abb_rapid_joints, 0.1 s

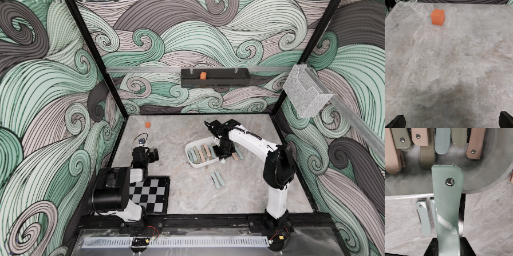R joints 34 112 97 -78 -1 20, 295 -101 118, -5 -2 -100, 25 -97 1, 22. L joints 4 89 24 34 -3 -3, 379 332 63, 85 9 -52, 11 -99 1, 93. Camera -125 58 876, 64 0 -76, -1 -100 -1
T_ROB_R: MoveAbsJ [34.1,112.2,96.9,-78.2,-0.6,19.9], vmax, fine, tool0;
T_ROB_R: g_MoveTo 21.7;
T_ROB_L: MoveAbsJ [3.7,89.3,24.0,33.7,-2.7,-2.7], vmax, fine, tool0;
T_ROB_L: g_MoveTo 92.6;

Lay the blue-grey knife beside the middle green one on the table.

T_ROB_R: MoveAbsJ [35.0,103.0,86.3,-74.1,-0.5,19.7], vmax, fine, tool0;
T_ROB_R: g_MoveTo 0.0;
